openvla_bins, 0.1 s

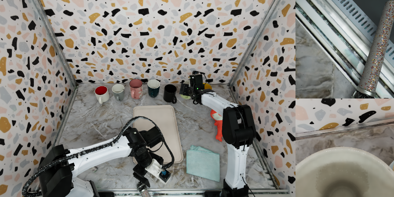R 255 -60 1031, 0 -19 98, 99 15 3, 81. L 26 327 688, 38 84 40, -66 55 -52, 76. Camera 882, 1 -64 -77

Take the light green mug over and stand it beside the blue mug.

128 129 136 128 130 126 108 127 135 126 136 133 139 206
